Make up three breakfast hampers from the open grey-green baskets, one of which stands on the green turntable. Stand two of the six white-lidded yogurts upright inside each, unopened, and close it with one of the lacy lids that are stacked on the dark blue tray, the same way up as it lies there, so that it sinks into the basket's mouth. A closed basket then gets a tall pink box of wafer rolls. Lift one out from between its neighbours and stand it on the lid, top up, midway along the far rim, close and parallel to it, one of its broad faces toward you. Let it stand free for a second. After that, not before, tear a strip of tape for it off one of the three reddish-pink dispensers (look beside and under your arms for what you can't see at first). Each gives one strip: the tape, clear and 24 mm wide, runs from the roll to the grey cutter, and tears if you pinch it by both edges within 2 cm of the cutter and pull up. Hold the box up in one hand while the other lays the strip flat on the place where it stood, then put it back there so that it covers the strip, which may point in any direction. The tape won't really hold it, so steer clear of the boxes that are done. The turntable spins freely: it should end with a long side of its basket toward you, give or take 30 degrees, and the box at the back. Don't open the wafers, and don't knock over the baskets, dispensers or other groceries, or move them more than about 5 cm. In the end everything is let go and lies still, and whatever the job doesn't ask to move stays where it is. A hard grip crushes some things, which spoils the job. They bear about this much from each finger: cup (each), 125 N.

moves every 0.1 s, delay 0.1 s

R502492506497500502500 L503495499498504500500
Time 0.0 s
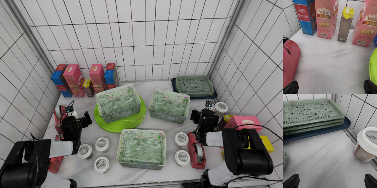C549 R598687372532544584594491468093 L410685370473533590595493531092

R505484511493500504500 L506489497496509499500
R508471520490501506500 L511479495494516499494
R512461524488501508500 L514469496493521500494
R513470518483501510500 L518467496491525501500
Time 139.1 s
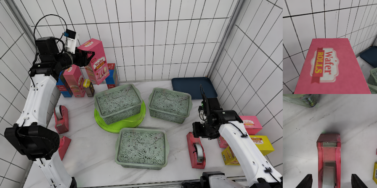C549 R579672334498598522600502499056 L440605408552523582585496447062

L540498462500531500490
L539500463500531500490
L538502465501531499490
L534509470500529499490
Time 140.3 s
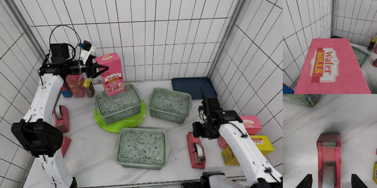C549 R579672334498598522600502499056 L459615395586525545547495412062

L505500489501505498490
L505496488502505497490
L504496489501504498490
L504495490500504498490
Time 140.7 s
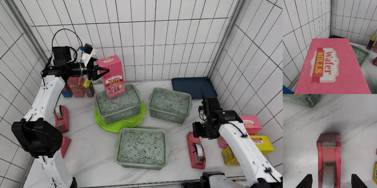C549 R579672334498598522600502499056 L460617394587524543546495411062

L504495491500504498490
L504495491500504498490
L504495491500504498490
L504495491499503498490
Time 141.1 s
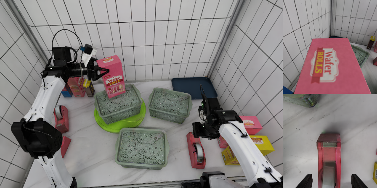C549 R579672334498598522600502499056 L460617394587524543545496411062

L503495491499503499490
L503495492
L502495493
L501495495
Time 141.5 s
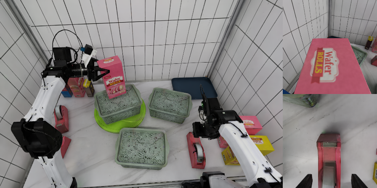C549 R579672334498598522600502499056 L461617394588523541544495410062

L500494497
L499494499
L499494500
L499495500
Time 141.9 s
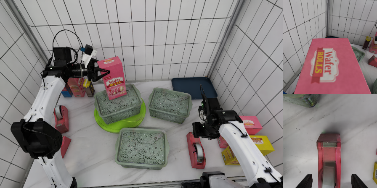C549 R579672334498598522600502499056 L461617392589524540543493410062

L499497501
hold
hold
hold
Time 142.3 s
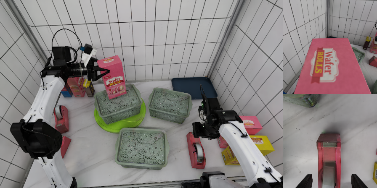C549 R579672334498598522600502499056 L461616392589523540543494410062

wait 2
L500504500
L500506499500501500490
L500510498
L500515497
L500517496500502499490
L500515497
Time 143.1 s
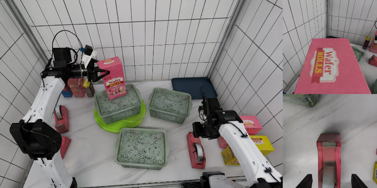C549 R579672334498598522600502499056 L461618391589523540542494409062

L500511498
L500507499
L500505499501501500531
L499504499500501500531
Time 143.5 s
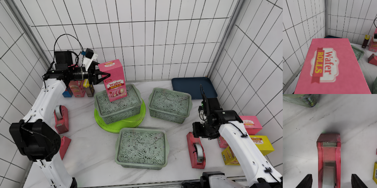C549 R579672334498598522600502499056 L462621391589523539541495409067

L499505499499501500520
L499505500
L499505500
L499505500
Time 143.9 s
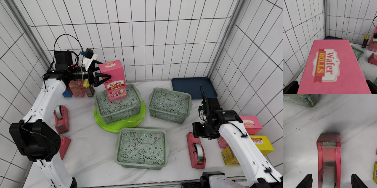C549 R579672334498598522600502499056 L462620390590522538540496408092

R499507504 L493505498
R498514508 L486505497
R498521511 L479505494
R497522514 L477504492
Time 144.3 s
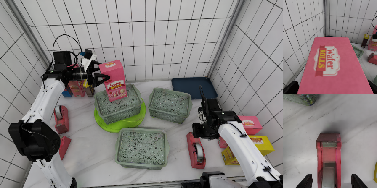C549 R579675333498598520600502499056 L459621390590522538540495408092

R497519515 L481502491
R498511514503500501500 L489501491
R498509512503500501500 L492500491
R498508510503500500500 L492499492
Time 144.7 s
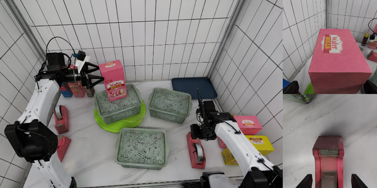C549 R579681335498598519600502499056 L453622388589523539541495409092

R497509507 L491498493
R497509506 L490497493
R498508506 L491496494
R497508506 L492495494
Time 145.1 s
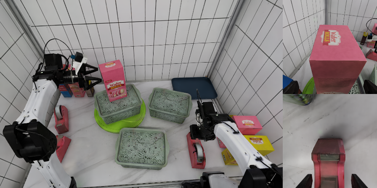C549 R579683336498598520600502499056 L450623387590523538540494409092

R497508506 L493495494
R497505506 L496496495
R497503505 L498497497
R497502505 L500496498
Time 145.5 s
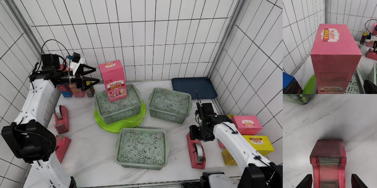C549 R578685336498598521600502499056 L448622386590523538540494409092

R497502504 L500496498
R497502504 L500496498
R497501504 L500496499
R498501503 L500496499
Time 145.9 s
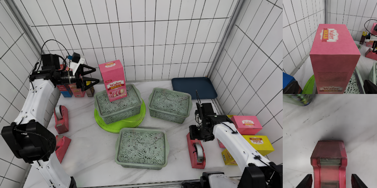C549 R578685337498598521600503499056 L448622385590523538540494408092

R499501502 L500497499
hold
hold
hold
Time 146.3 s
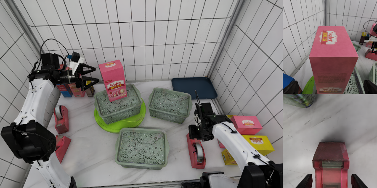C549 R578685337497598522600503499056 L449621385590523538540495408092

hold
R501500500500500500460
R501500500500500500460
R501500500500500500479
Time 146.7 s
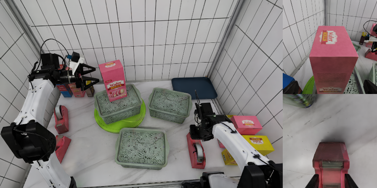C549 R578686337497598522600503499030 L449621385590523538540495408092

R501500500500500500494
R501500500500500500494
R501500500500500500494
R500500500500499500504
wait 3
R500497500 L506500502
R500493500 L513499504
R500489500 L521499507
R500485500 L526500508
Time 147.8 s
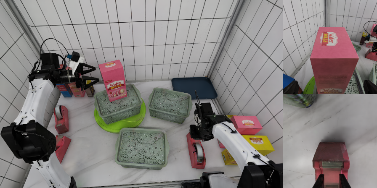C549 R578686337497598522600503499023 L449620386590522538539495408092

R500482500 L525502510
R500483500 L515504510499497501500
R500482501 L511504511499497502500
R500482502 L510505510499497502500
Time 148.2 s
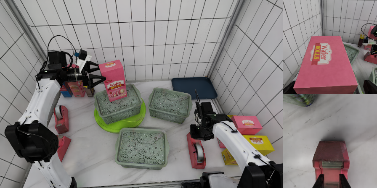C549 R578684337497598520600503499023 L457619386591521535537495407092

R500482502 L511504510499497502500
R500482503 L512504511499497501500
R500485501 L511504511499497501500
R500486500 L510505512499497501500
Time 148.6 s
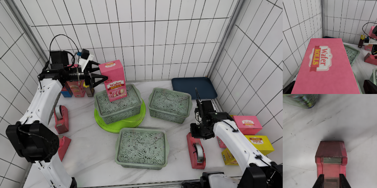C549 R578682337497598520600503500023 L460619387591521535537495407092

R500485501 L510506512499497502500
R500486502 L508507511499497502500
R500487502 L505507511499497502500
R500489502 L503507511499497501500
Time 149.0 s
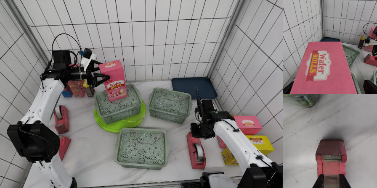C549 R578681337497598520600503500023 L462618387591521535537495407092

R500489502 L502506511500497501500
R500489502 L502506510
R500489503 L502507510499498502500
R500491502 L502508508
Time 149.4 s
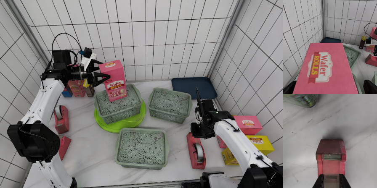C549 R578680337497598520600503500023 L462618388591521537538496408092

R500495501 L502508507
L501509505
L500507503
L500504501
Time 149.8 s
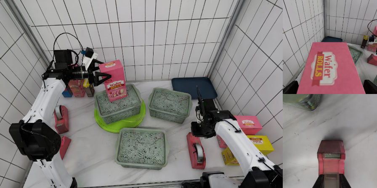C549 R578678337497598522600503500023 L462619390590523537539495408092

hold
hold
hold
hold
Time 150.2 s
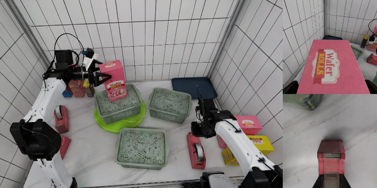C549 R578678337497598522600503500023 L462620390590523537540494408092

hold
hold
L500499500501500500460
L500499500501500500460
L500500500501500500479
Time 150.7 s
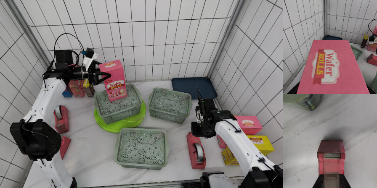C549 R578678337497598522600503500023 L462620390590523537540494408068

L500499500501500500490
L500500500501500500490
L500499500501500500491
R495489503501499500500 L500489500
R490477506503498500500 L500479500
R478472511505495500500 L499468499
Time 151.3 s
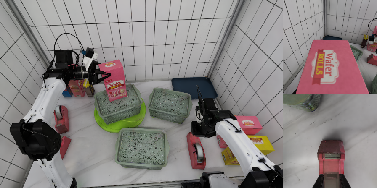C549 R577676338497597523600503501022 L462619390590523537540495408062

R469476512506492500500 L498466497499499500490
R465482512505492499500 L497470495497498500490
R477491507503496499500 L497486495494498500490
R477491510504496499500 L490495490493496500490
